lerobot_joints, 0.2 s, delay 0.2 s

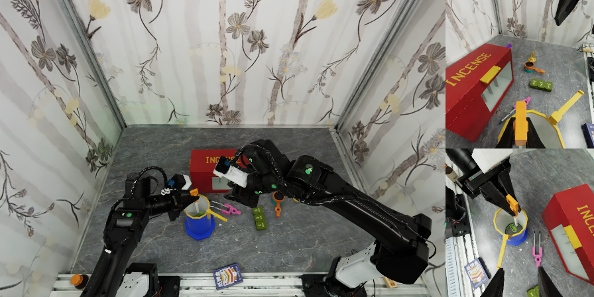R joints 55 87 95 -57 -11 -13, 202 42 298, 21 63 -75, 95 -32 0, 35. L joints -2 49 36 -24 57 33, 225 156 219, 38 -86 -35, -91 -41 -1, 13. Camera -123 75 891, 63 -2 -77, -1 -100 1
{"right_j1.pos": 55.1, "right_j2.pos": 87.2, "right_j3.pos": 95.3, "right_j4.pos": -56.9, "right_j5.pos": -10.8, "right_j6.pos": -12.6, "right_grip.pos": 37, "left_j1.pos": -2.0, "left_j2.pos": 49.1, "left_j3.pos": 35.7, "left_j4.pos": -24.0, "left_j5.pos": 57.4, "left_j6.pos": 33.0, "left_grip.pos": 13}

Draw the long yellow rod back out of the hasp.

{"right_j1.pos": 55.1, "right_j2.pos": 87.2, "right_j3.pos": 95.3, "right_j4.pos": -56.9, "right_j5.pos": -10.8, "right_j6.pos": -12.6, "right_grip.pos": 38, "left_j1.pos": -0.1, "left_j2.pos": 52.8, "left_j3.pos": 37.3, "left_j4.pos": -25.1, "left_j5.pos": 58.8, "left_j6.pos": 36.7, "left_grip.pos": 0}
